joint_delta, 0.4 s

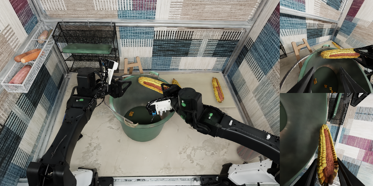R joints 53 74 63 -7 29 -92, 318 -29 316, 89 37 -28, 19 26 95, 47. L joints -7 70 64 -13 42 -3, 355 147 332, 61 -75 -25, -70 -66 27, 59. Camera -147 94 885, 62 -2 -79, -2 -100 1

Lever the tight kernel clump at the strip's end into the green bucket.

R506501509560448482456 L494512496529485496499
